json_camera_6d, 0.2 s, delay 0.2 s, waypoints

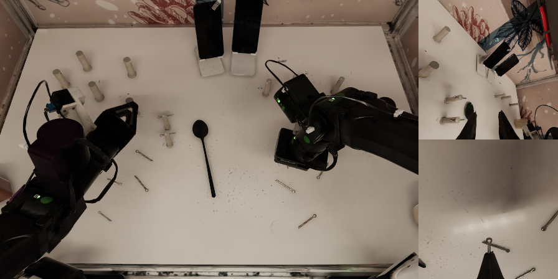R 182 50 682, -5 37 93, 96 27 -5, 2. L -159 -56 598, 32 -67 67, 58 -42 -70, 25. Camera 700, -1 -44 -90
{"right": {"position": [0.182, 0.050, 0.682], "rotation": [0.266, -0.892, 0.365, 0.963, 0.265, -0.052], "gripper": 0.002}, "left": {"position": [-0.159, -0.056, 0.598], "rotation": [-0.746, -0.616, -0.253, 0.581, -0.418, -0.698], "gripper": 0.025}}

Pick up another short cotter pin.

{"right": {"position": [0.125, 0.012, 0.651], "rotation": [-0.489, -0.860, 0.147, 0.838, -0.416, 0.353], "gripper": 0.000}, "left": {"position": [-0.159, -0.055, 0.598], "rotation": [-0.747, -0.614, -0.253, 0.582, -0.420, -0.696], "gripper": 0.025}}
